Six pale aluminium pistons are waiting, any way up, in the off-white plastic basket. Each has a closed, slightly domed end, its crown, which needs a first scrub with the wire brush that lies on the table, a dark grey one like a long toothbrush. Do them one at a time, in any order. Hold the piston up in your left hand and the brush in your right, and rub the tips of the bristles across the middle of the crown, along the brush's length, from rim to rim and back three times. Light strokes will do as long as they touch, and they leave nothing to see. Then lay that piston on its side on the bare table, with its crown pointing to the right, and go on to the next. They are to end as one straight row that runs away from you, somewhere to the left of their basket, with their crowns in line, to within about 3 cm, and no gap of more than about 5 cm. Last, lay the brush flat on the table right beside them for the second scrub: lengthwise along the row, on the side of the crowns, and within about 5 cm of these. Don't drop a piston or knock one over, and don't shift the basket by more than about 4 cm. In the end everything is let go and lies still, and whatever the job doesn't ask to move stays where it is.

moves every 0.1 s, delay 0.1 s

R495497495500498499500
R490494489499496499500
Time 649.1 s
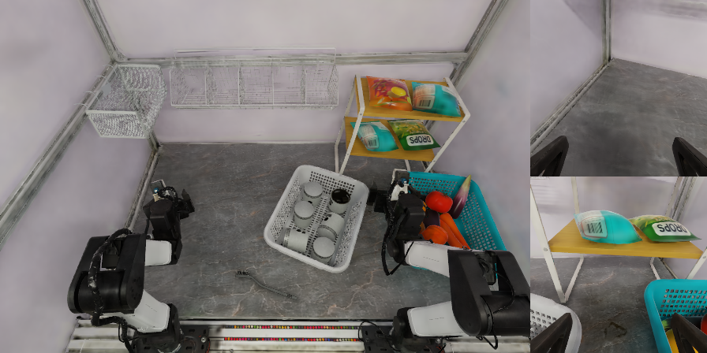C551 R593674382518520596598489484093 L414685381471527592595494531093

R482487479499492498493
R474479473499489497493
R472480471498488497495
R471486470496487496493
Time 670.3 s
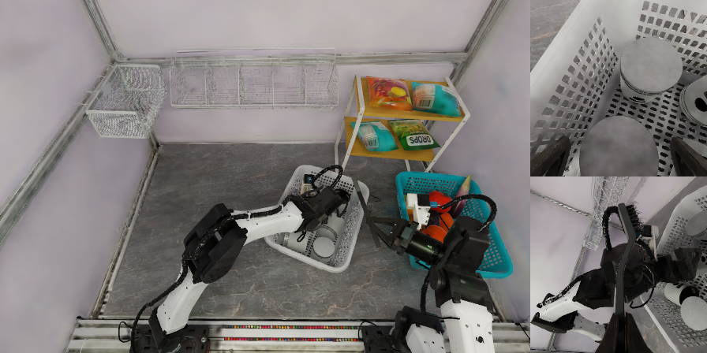C551 R560648335422512561533591525008 L527696377506572569600500491089

L499515496497501500500
L499514495497501500500
L498512495497501500500
L498511495497501500500
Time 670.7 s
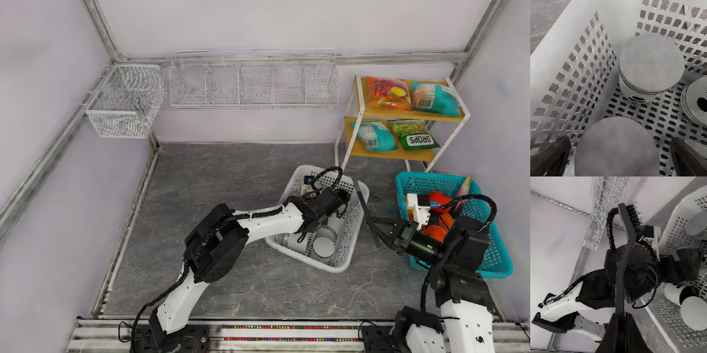C551 R560648335422512561533591525008 L527697377507572569600499491089

L498511495497501500500
L498511495497502500500
L498510495497501500500
L500505497
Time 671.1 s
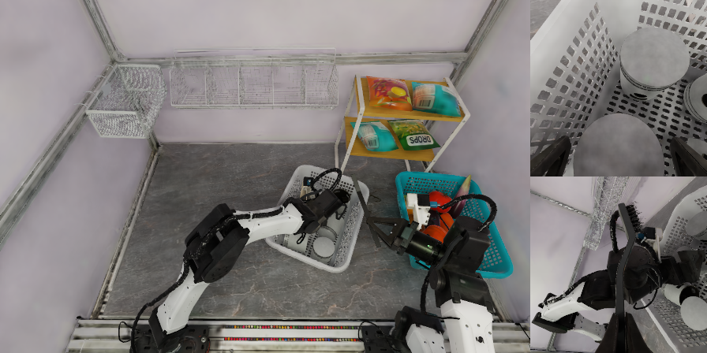C551 R560648335422512561533591525008 L527699376507573568600500491089

hold
hold
hold
hold
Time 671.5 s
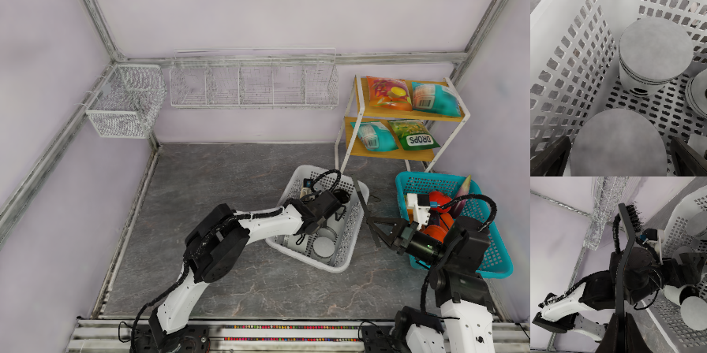C551 R560648335422512561533591525008 L527700376507574567599499490089

hold
L500499501500500500463
L500499501500500500463
L500499501500500500481
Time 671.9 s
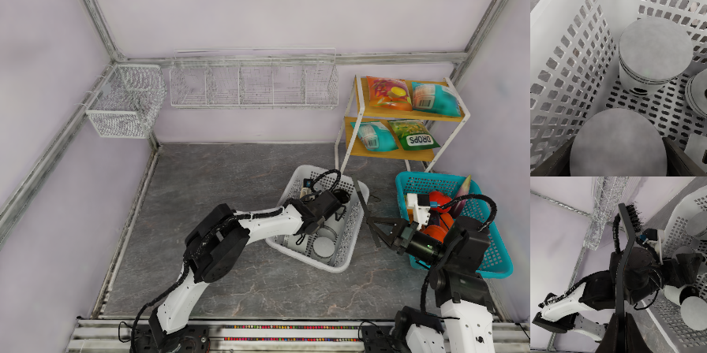C551 R560648335422512561533591525008 L527700376507574567599499490068

L500499501500500500488
L500499501500500500488
L500499501500500500488
L500495501501503500490
L500490501501506501490
L500479500503513502490
L500468499504519502490
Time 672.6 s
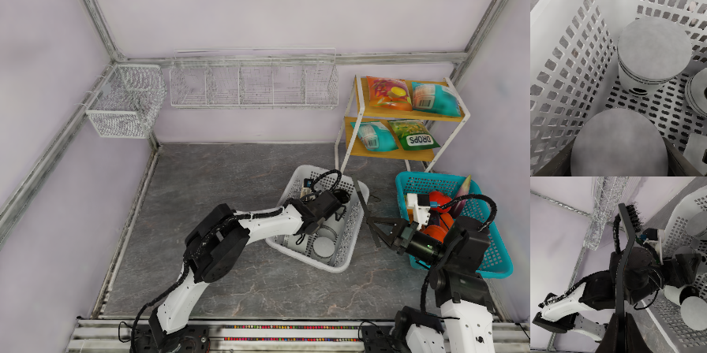C551 R560648335422512561533591525008 L527700376508574567599500488065

L500456498505525503490
L501443500507528502490
L503434503509529500490
L504430504511529499490
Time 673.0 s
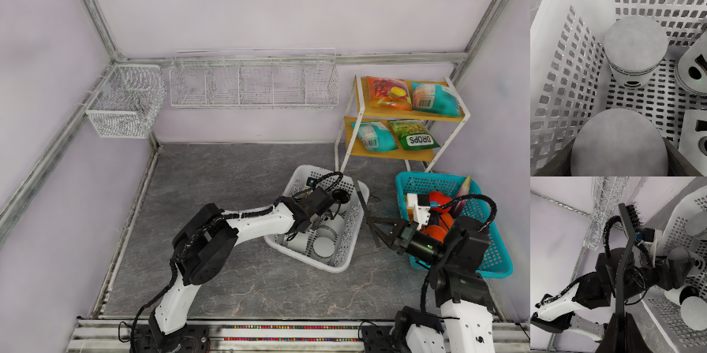C551 R560648335422512561533591525008 L526694374518576563594506466065

L504432504511530500490
L505435502511531500490
L504438501510531501490
L503436499510531501490
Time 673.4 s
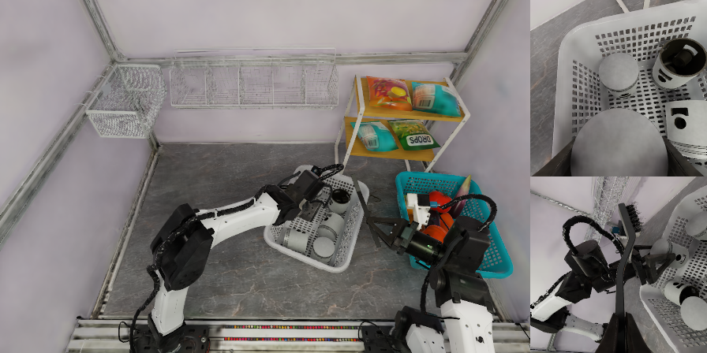C551 R560648335422512561533591525008 L527681375533574559581510443065

L495435493510530501490
L487434487510530500490
L477440480509526500490
L470451475507523500490
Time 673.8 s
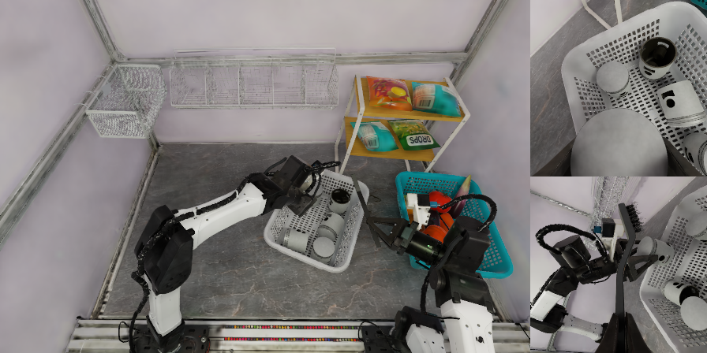C551 R560648335422512561533591525008 L524670374544574551563515424065

L466466470505520502490
L477479476503515501490
L477481476503515501490
L475480476503515501490
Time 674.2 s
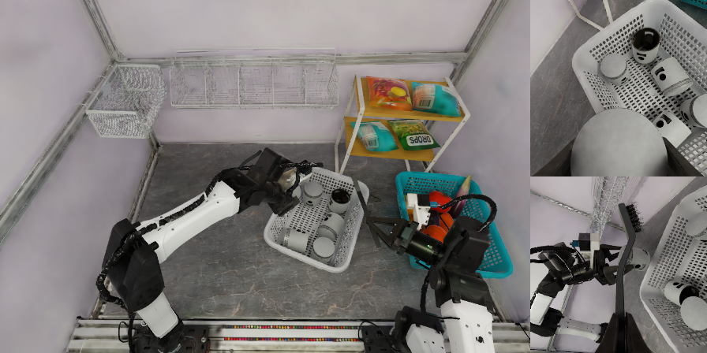C551 R560648335422512561533591525008 L514663367549575545550518415065

L467478472503516502490
L474475478504513500490
R496502497500497501493 L475478476504516500490
R492504493499495501493 L473484474503520501490
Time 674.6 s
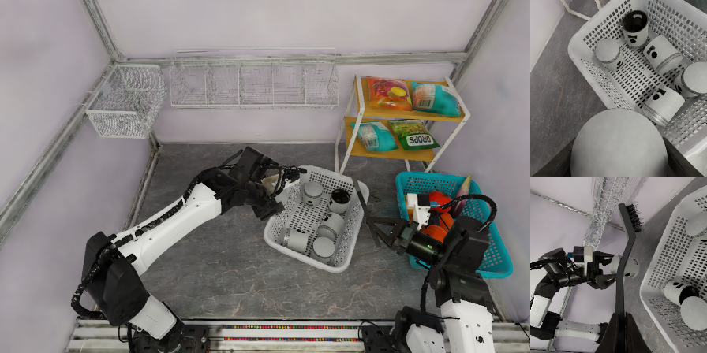C551 R560648335422512561533591525008 L504660362550578539540520410065

R491505493499494501493 L475489476503518502490
R483512484499489501493 L479493479503521502490
R474519476498483501493 L486496481504525501490
R476520477498484501493 L492498484503522500490
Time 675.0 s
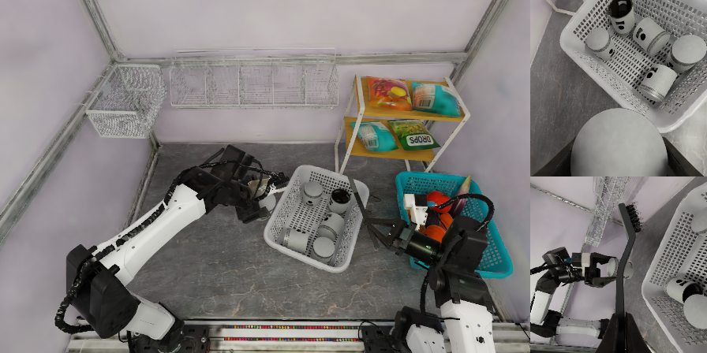C551 R557648333418512556532591527008 L496660357551580531525521405065

R475521475497483501493 L492500485503522500490
R474522472497482501493 L494501485504524500490
R475522473497483501493 L494501487503523500490
R473523471497481502493 L493504487503523500490
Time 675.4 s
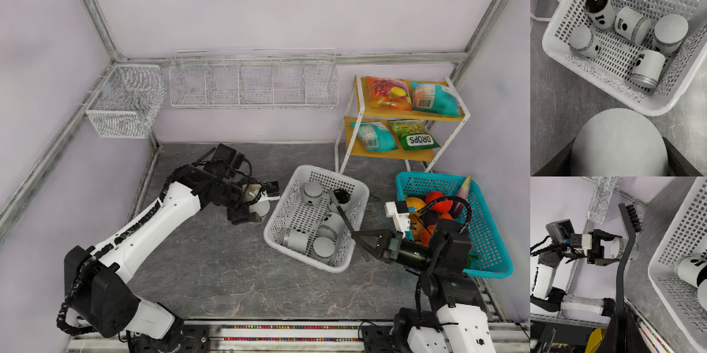C551 R549653326409512541526592530008 L492662355552582523507522403065

R473522472498481502493 L493507486502525501490
R475519474499482502493 L495506487501523500490
R474518475498482502493 L494507487501524501490
R473518475498482502493 L494506487501526500490
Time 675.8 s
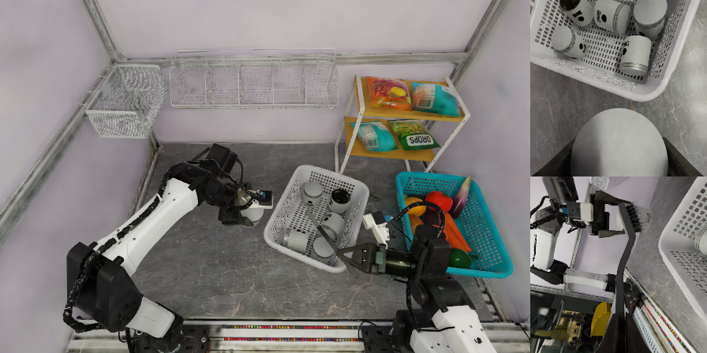C551 R541660319403512521519593533008 L488666353552585513487523403065

R476517479497484501493 L495502488501523499490
R472511490496486500493 L494500489502524499490
R466503502497487500493 L494499488502525499490
R461496513496488499493 L496497489502522498490
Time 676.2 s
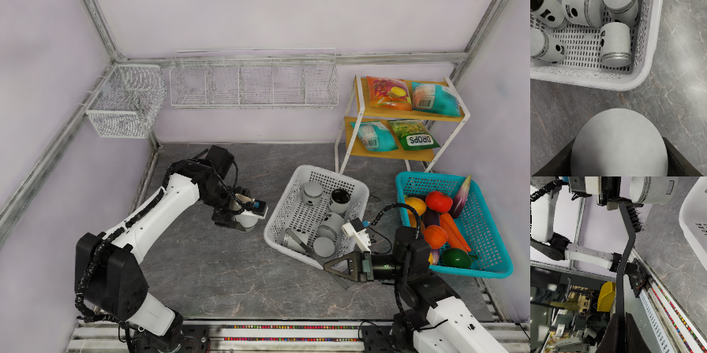C551 R532665312401512500511594532008 L484671351549587503467521408065

R462483522498491500493 L498497489501517497490
R465471529502494501493 L500495489500514497490
R476474520504497502493 L502493491500510496490
R479481515501496501493 L504492492499506495490
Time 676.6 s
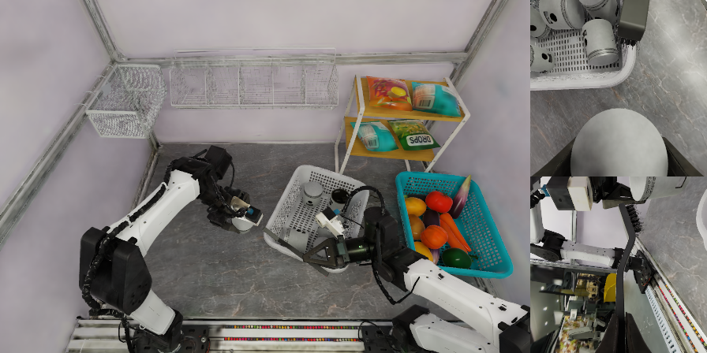C551 R520663319402514487511596526008 L482673349546589497453522414065

R481488511498496500493 L504491493499504495490
R480490512497496499493 L504491493498503495490
R482489509497496499493 L504491493498502495490
R486490506497496499493 L504491495498502495490
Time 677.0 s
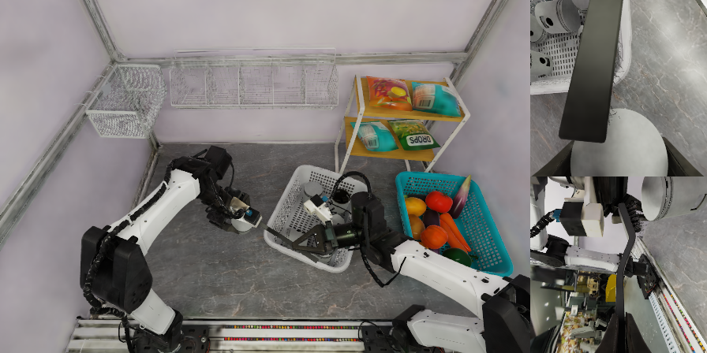C551 R514659325402514484510596526008 L482673349546588495450522416065

R489493504497497499493 L503493496499501496490
R491497501496497498493 L502495498
R492498499496496498493 L501498499
R492497499496496498493 L501498499
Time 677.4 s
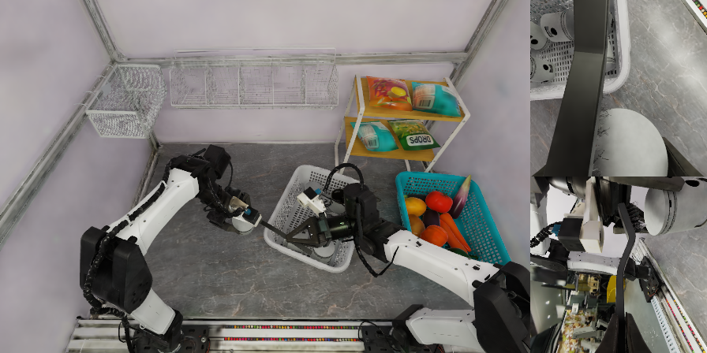C551 R510656328403514482509596526008 L483671348550587493450522416065

R492497500497496499493
R492497498497496499493
R494498497498496499493
R496498495498497499493
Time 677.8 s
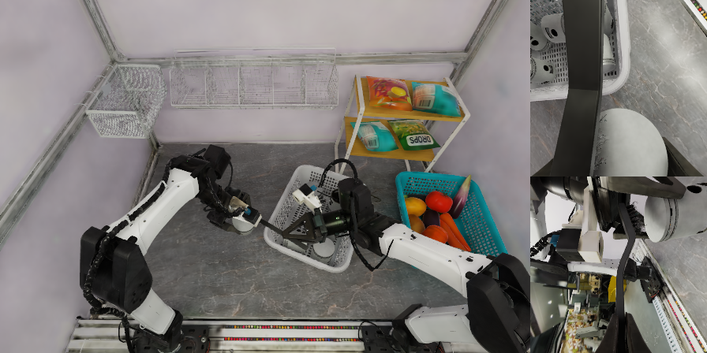C551 R508656330403515480510597524008 L483671348550586493450522416065

R498499494499497500493
R499500493499497500493
R499500494499497500493
R499500494
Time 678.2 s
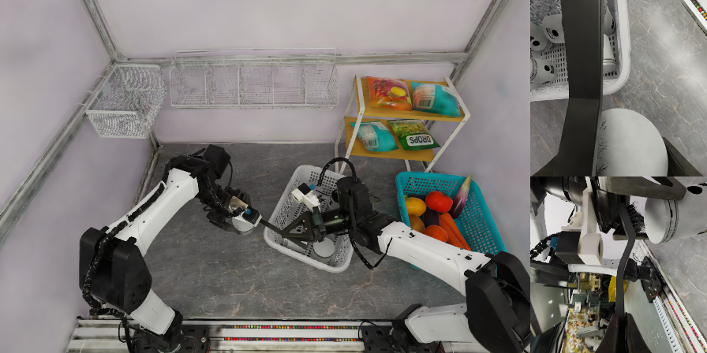C551 R508655330403515480510597524008 L483671348550586493450523416065

R499500495
R499500496
hold
hold
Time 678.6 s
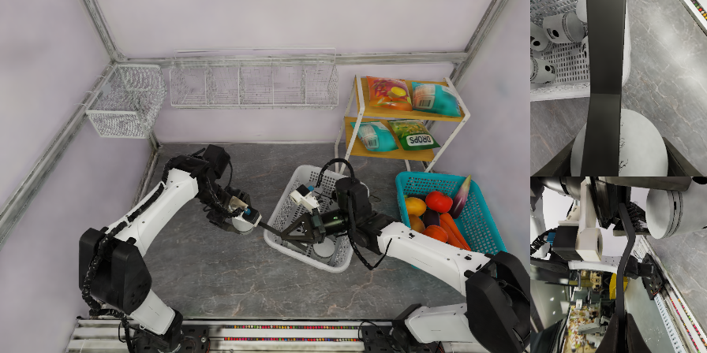C551 R507655329404515477510597523008 L483670348550586494450523416065

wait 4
R500505501498500499493
R499511500497500498493
R507517497495502497493
R515520493495503497493
R520520489496504497493
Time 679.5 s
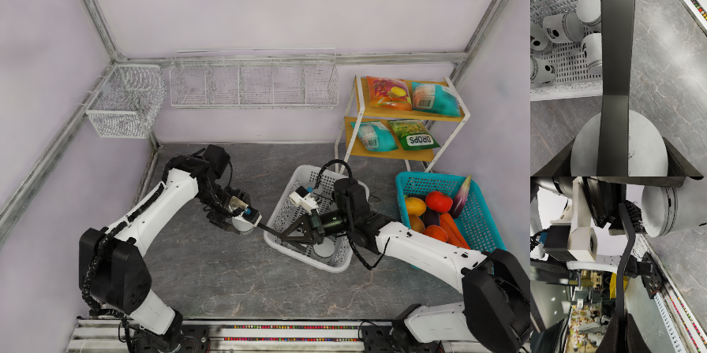C551 R507658328404516476511597521008 L483670348550586494450523416065

R522514487497505498493
R511510495497504498493
R500505502497502498493
R485501513498499498493
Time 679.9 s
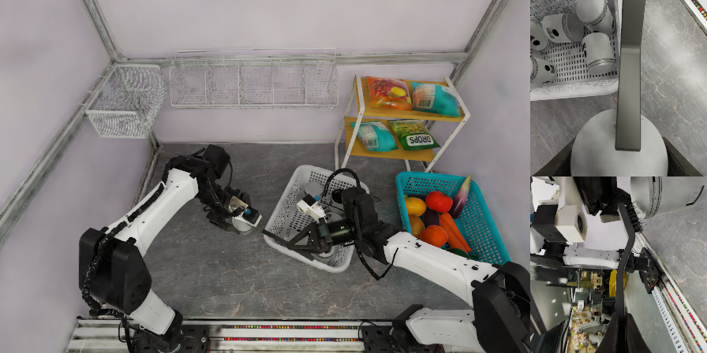C551 R512660325404516478512597520008 L483670348550586494450523416065

R474496521498498499493
R467495526499497499493
R466496526500498499493
R473498522500499499493 L502499499
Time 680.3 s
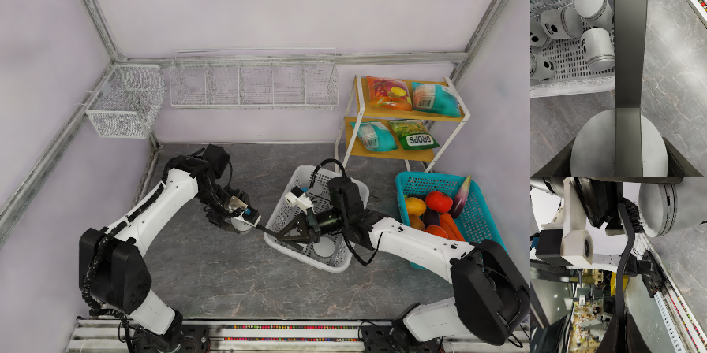C551 R504658331405515472510597520008 L482671348548587495450523416065

R480500517 L502499498
R495504507499503498493 L502499499
R505506500498504497493
R519509492497506497493
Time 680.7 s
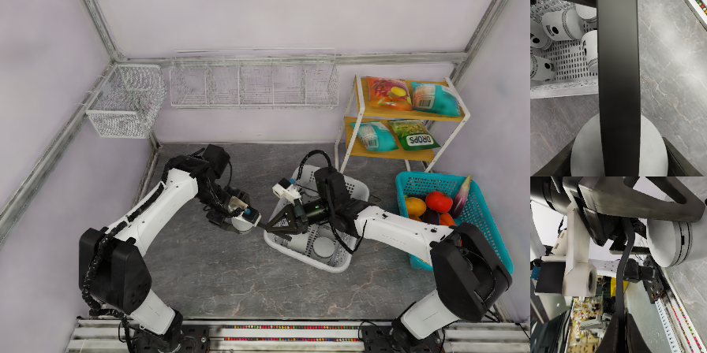C551 R498657335406515470508597522008 L483671348549587495450523416065

R530512484497508497493
R537515478496509497493
R539516480496510497493
R531513486497509497493
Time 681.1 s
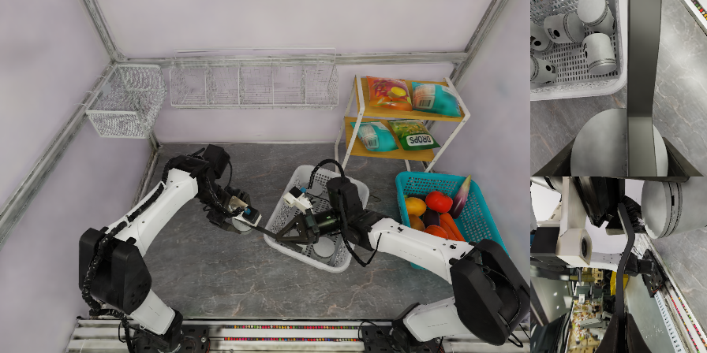C551 R506659328405515473510597521008 L483670348551586494450523416065

R524511490498508498493
R509507499498505498493
R498506506498503497493
R484502516498500498493
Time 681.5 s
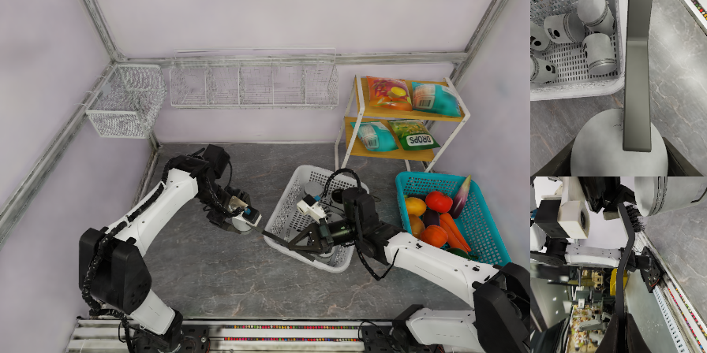C551 R512660324404515477511597520008 L483670348551586494450523416065

R474497523498499498493
R467494527500498499493
R466495526500498499493
R473497522
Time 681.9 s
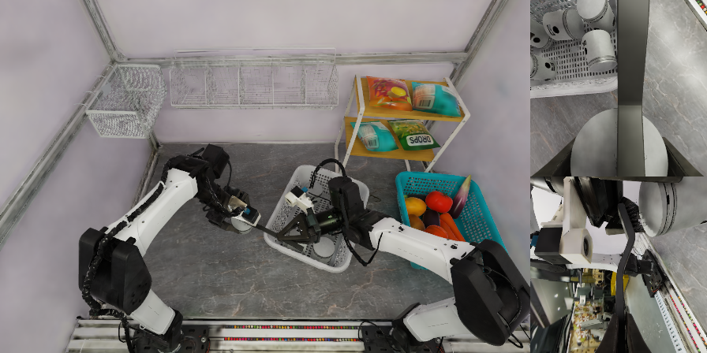C551 R504658331405515472510597520008 L482671348550587495451523416065

R480499517500501499493
R494503507499503498493
R504505501499504498493
R518508492498506497493
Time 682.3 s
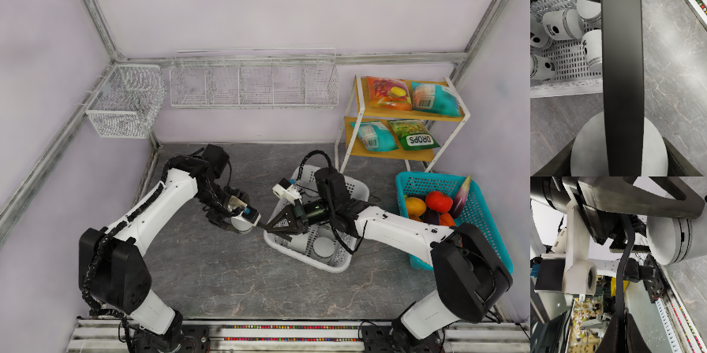C551 R498657335406515470509597521008 L482671348550587495451523416065

R529511485497508497493
R537514478497509497493
R539515480497510497493
R531512485498509498493
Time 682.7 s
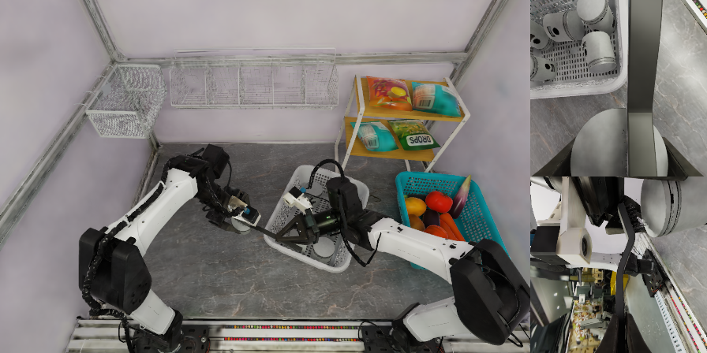C551 R506659328405515473510597520008 L483670348550586494451523416065

R524510489499507498493
R509507499498505498493
R499506506498503498493
R485502515498500498493
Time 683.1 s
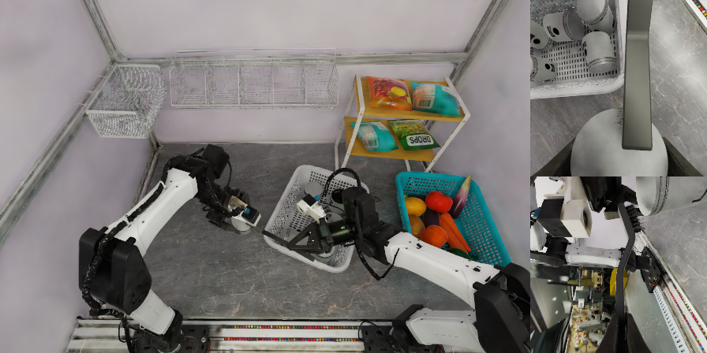C551 R512659324404515477511597520008 L483670348550586494451523416065

R474497523499499498493
R466491527500498499493
R465493526501498499493
R473497521
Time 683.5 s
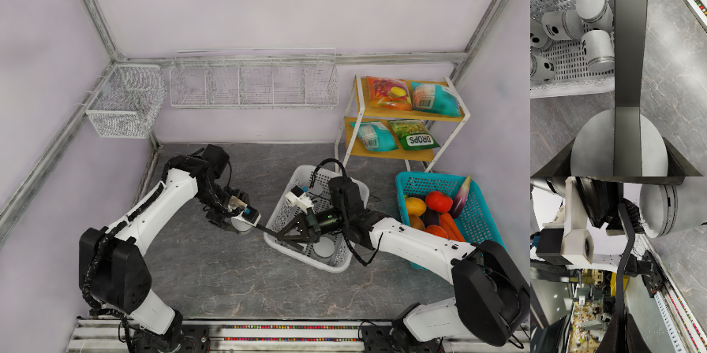C551 R504658331405516473510597520008 L482671348550587494451522416065

R480499516500500499493
R495502507
R505504500498503498493
R519507491498505498493
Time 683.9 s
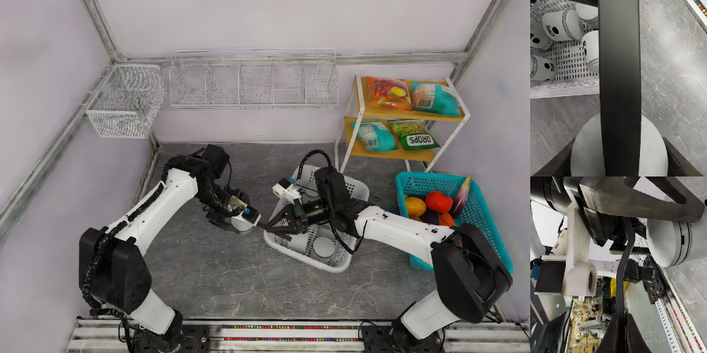C551 R498656335406515470509597522008 L483671348550587494451523416065

R531510483497507498493
R538513477497508498493
R539514479498509498493
R531511484499508498493
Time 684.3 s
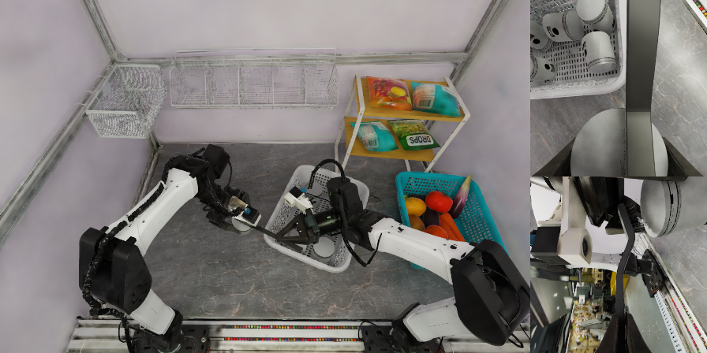C551 R506659328405515473510597520008 L483670348550586494451523416065

R523510489499507499493
R515504492501506500493
R512500493502505500493
R514497491504505501493
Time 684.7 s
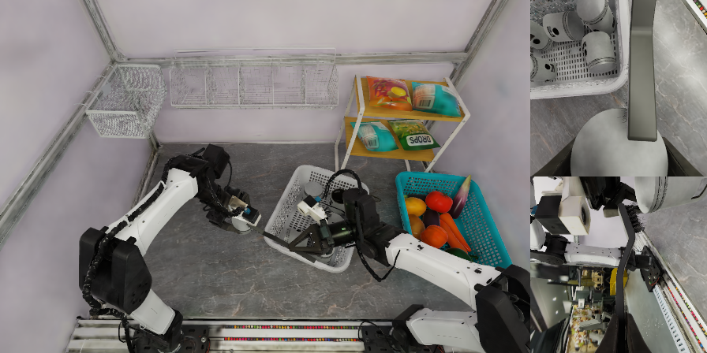C551 R513659323404515477510597521008 L483670348550586494451523416065

R517498489504506502493
R517504489502506501493
R515509492501506500493
R512509496500506499493
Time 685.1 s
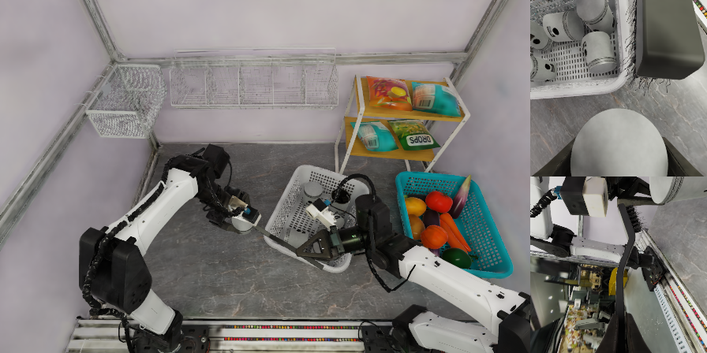C551 R517657318403513480507596526008 L483670348550586494451523416065

R511511498499506499493
R510511498499506499493
R510512498499505499493
R509511499499505499493
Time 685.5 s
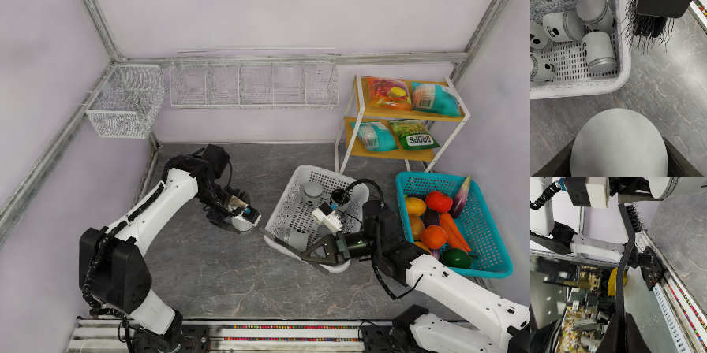C551 R519657316402512482507596528008 L483670348550586494451523416065

R509510499500506499493
R508510499499505499493
R506510500499504499493
R504510503498504498493
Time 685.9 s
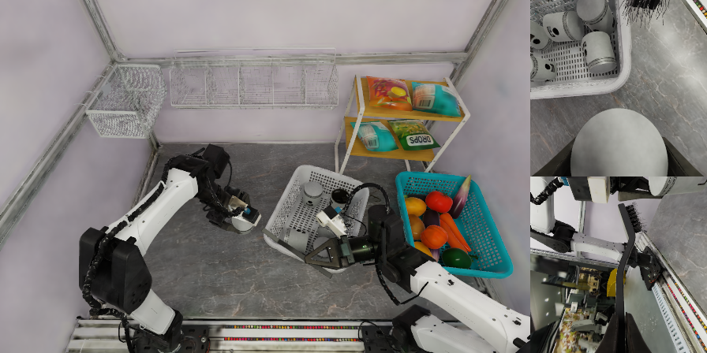C551 R521658315402512484507595529008 L483670348550586494451523416065

R503510503498504498493
R503509503498504498493
R503509503498504498493
R502508502498503498493
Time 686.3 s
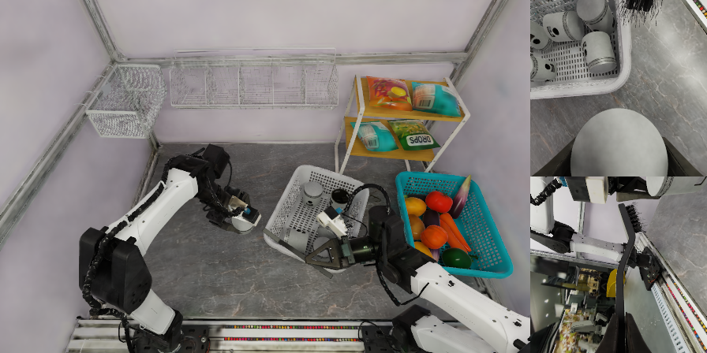C551 R522659315402512485508596528008 L483670348550586494451523416065

R501505502
R500502501
hold
hold
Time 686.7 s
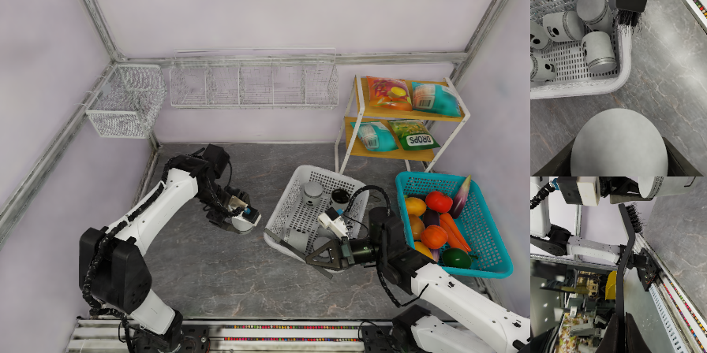C551 R522660315402513487509596527008 L483670348550586494451523416065

hold
hold
R507502496 L497502504501498502490
R513503493 L495503509502496504490
R523508487502501501493 L488508520503492509490
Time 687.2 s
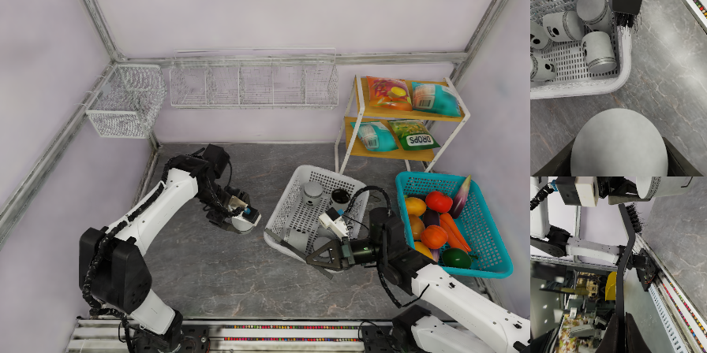C551 R523661316402514488510596526008 L483670348550586494451523416065

R529512481504500501493 L481512531505487514490
R522516480507501500493 L475515541506484518490
R513517483509503500493 L471516546507481520490
R504514487506501500493 L475512537506484516490
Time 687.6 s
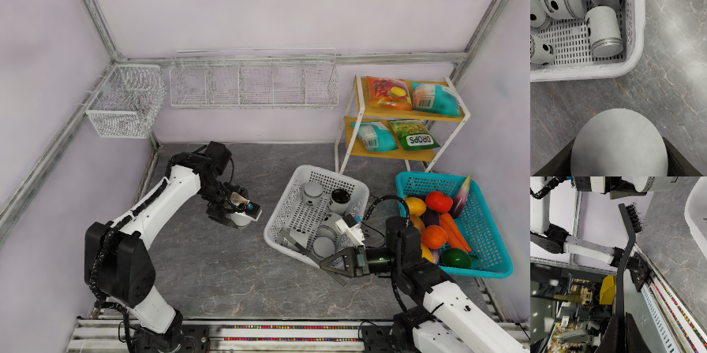C551 R531664312401514496512594532008 L480673355541591500456521413065

R500511494506502499493 L474512538507484517490
R497506500506503499493 L472512540508483518490
R497504501506503500493 L476510535507485515490
R498500502505502501493 L473511538508484516490
